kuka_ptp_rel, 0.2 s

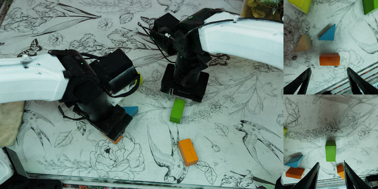R joints 44 107 79 -62 1 58, 248 -70 74, 0 0 -100, -25 -97 0, 55. L joints -52 80 48 -48 -4 -17, 168 110 72, 16 -11 -98, -56 -83 0, 83. Camera -158 12 701, 55 3 -83, 6 -100 1

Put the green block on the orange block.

R: PTP_REL {A1 0.06, A2 0.17, A3 -0.38, A4 0.62, A5 0.00, A6 0.07}
R: GRIP(54.7)
L: PTP_REL {A1 0.00, A2 0.00, A3 -0.09, A4 0.01, A5 0.12, A6 0.05}
L: GRIP(83.4)
